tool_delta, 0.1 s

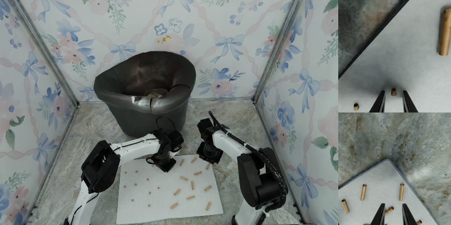R 144 821 418, -1 100 8, 87 5 -49, 24. L -59 860 399, 0 100 1, 76 1 -65, 25. Camera 876, -3 75 66, 100 4 0

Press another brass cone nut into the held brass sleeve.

R494510513496494504501 L500500500500500500501
